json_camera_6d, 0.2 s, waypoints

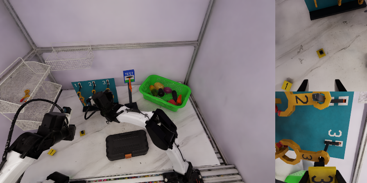R -186 11 812, -15 -50 85, -4 -86 -51, 31. L -346 191 668, -7 7 100, 99 12 6, 33. Camera 822, -1 -70 -72
{"right": {"position": [-0.186, 0.011, 0.812], "rotation": [-0.988, 0.114, -0.106, -0.044, -0.858, -0.511], "gripper": 0.031}, "left": {"position": [-0.346, 0.191, 0.668], "rotation": [0.111, -0.991, 0.073, 0.991, 0.116, 0.065], "gripper": 0.033}}

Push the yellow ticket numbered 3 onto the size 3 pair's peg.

{"right": {"position": [-0.184, 0.014, 0.812], "rotation": [-0.987, 0.141, -0.073, -0.059, -0.750, -0.659], "gripper": 0.000}, "left": {"position": [-0.346, 0.191, 0.668], "rotation": [0.110, -0.991, 0.074, 0.991, 0.115, 0.064], "gripper": 0.034}}
